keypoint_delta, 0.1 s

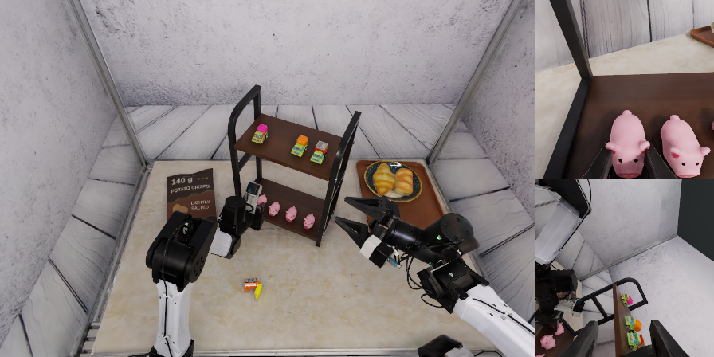R 161 516 376, -91 -17 38, 30 -90 31, 46. L -29 826 631, 43 37 82, 89 -1 -46, 22. Camera 893, 0 74 67, 100 0 0

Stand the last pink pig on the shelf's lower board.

R500500500499503498501495501 L497497506495495505502494500
